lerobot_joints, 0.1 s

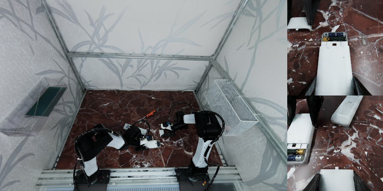R joints 3 114 53 -31 -55 -92, 282 -152 18, -7 81 -58, 100 7 -2, 51. L joints -49 103 34 23 25 27, 191 -31 17, 8 -75 -66, -100 -9 -2, 52. Camera -117 42 894, 66 -5 -75, -2 -100 5
{"right_j1.pos": 2.7, "right_j2.pos": 113.9, "right_j3.pos": 52.9, "right_j4.pos": -31.1, "right_j5.pos": -54.7, "right_j6.pos": -91.7, "right_grip.pos": 56, "left_j1.pos": -49.0, "left_j2.pos": 102.8, "left_j3.pos": 33.8, "left_j4.pos": 23.2, "left_j5.pos": 24.8, "left_j6.pos": 26.7, "left_grip.pos": 56}

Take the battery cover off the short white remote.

{"right_j1.pos": 2.7, "right_j2.pos": 114.0, "right_j3.pos": 53.1, "right_j4.pos": -30.6, "right_j5.pos": -54.7, "right_j6.pos": -91.8, "right_grip.pos": 44, "left_j1.pos": -48.9, "left_j2.pos": 102.8, "left_j3.pos": 32.8, "left_j4.pos": 17.8, "left_j5.pos": 24.1, "left_j6.pos": 27.4, "left_grip.pos": 45}
